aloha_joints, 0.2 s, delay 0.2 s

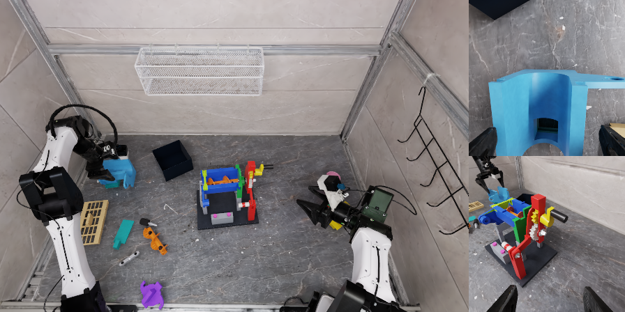R joints -30 65 39 -24 -71 -48, 287 -286 217, 65 72 -25, 74 -67 -1, 60. L joints 16 139 132 -81 19 100, 479 390 98, 13 -30 -94, -99 -13 -10, 94. Camera -115 -77 873, 65 1 -76, 1 -100 0
[0.286, 2.427, 2.308, -1.411, 0.333, 1.743, 1.00, -0.520, 1.136, 0.678, -0.414, -1.241, -0.841, 0.64]

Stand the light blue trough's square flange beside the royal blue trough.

[0.257, 2.395, 2.218, -1.312, 0.330, 1.723, 1.00, -0.520, 1.136, 0.678, -0.414, -1.241, -0.841, 0.64]
